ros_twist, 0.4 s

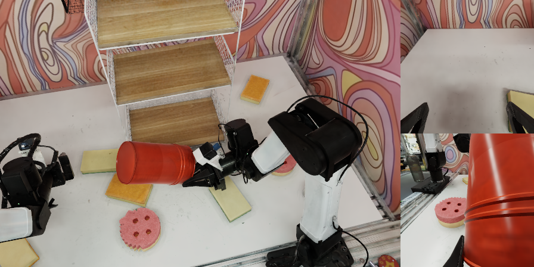R 235 -47 90, -16 98 -13, 99 16 -4, 8. L 381 315 90, 90 11 -42, 10 -99 -6, 95. Camera -123 -9 789, 58 -12 -81, -22 -98 -1

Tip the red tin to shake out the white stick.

right_twist: {linear: {x: -0.008, y: 0.067, z: 0.019}, angular: {x: -0.05, y: -0.02, z: -0.01}}
right_gripper: {position: 0.000}
left_twist: {linear: {x: 0.000, y: 0.000, z: 0.000}, angular: {x: 0.00, y: 0.00, z: 0.00}}
left_gripper: {position: 0.095}
